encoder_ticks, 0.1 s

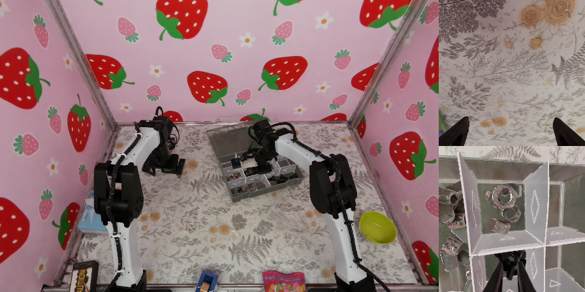R joints 24 134 109 -52 -16 -81, 449 -63 52, 11 35 -93, 95 24 20, 18. L joints -7 121 103 -73 -1 0, 402 256 102, 0 0 -100, -12 -99 0, 96. Camera -124 46 900, 64 1 -77, 0 -100 -2
2316,3568,3293,1461,1870,1123,18,1964,3424,3222,1222,2040,2046,96

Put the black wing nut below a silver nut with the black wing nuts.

2311,3555,3305,1436,1874,1117,17,1964,3424,3222,1222,2040,2046,96
